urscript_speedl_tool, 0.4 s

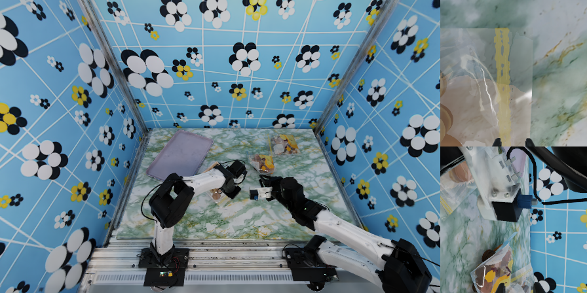R 184 718 400, -44 40 80, 0 -90 45, 22. L 52 850 399, 18 97 17, 70 -1 -71, 19. Camera 886, 0 77 63, 100 1 0

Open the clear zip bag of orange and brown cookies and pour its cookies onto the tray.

speedl(in_tool([0.000, 0.000, 0.000, 0.00, 0.00, 0.00]), a=5) # right
rq_move(199) # right
speedl(in_tool([-0.002, -0.006, -0.001, 0.00, -0.01, 0.01]), a=5) # left
rq_move(202) # left
